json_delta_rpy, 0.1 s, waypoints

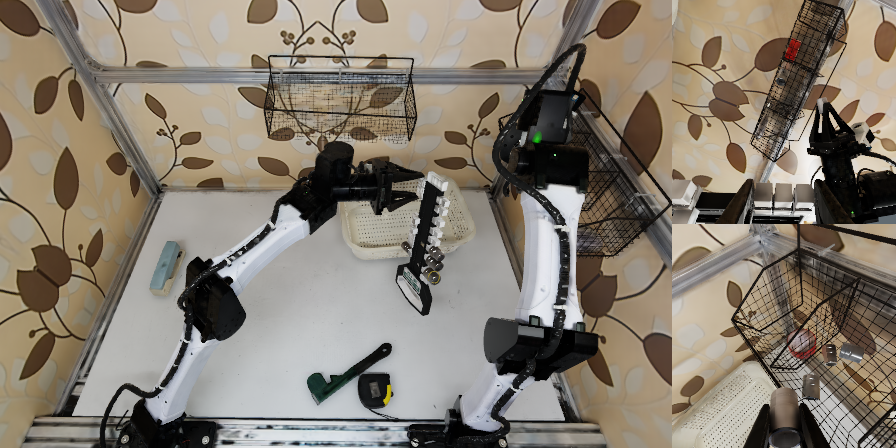R 444 -424 427, 75 -42 -51, -59 -78 -21, 19. L 416 -213 353, 12 -99 -8, 37 -3 93, 40. Camera -116 -59 889, 63 1 -78, 1 -100 -1

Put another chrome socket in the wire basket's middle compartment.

{"right": {"position": {"x": 27.5, "y": -51.7, "z": -36.0}, "rotation": {"roll": -1.2, "pitch": 4.0, "yaw": -13.3}, "grip": 0.00}, "left": {"position": {"x": -0.2, "y": 0.1, "z": 1.9}, "rotation": {"roll": -0.2, "pitch": 0.0, "yaw": -0.4}, "grip": 0.00}}
